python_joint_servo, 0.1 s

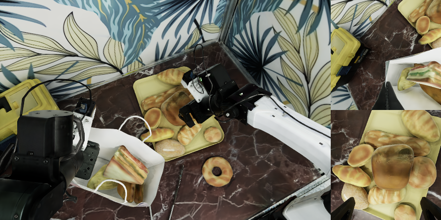R joints 9 95 74 -37 -6 0, 415 -213 153, 48 20 -85, 22 -97 -10, 95. L joints -32 99 115 -70 -13 16, 381 117 314, 59 -10 -80, -58 -74 -33, 2. Camera 159 1 774, 41 -19 -89, -43 -90 -1
right.servo_j([0.163, 1.659, 1.300, -0.651, -0.111, 0.001])
right.gripper.move(0.095)
left.servo_j([-0.558, 1.730, 2.005, -1.230, -0.224, 0.277])
left.gripper.move(0.002)

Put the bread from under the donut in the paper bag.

right.servo_j([0.152, 1.773, 1.244, -0.551, -0.109, -0.023])
left.servo_j([-0.557, 1.730, 2.021, -1.237, -0.192, 0.266])
left.gripper.move(0.000)
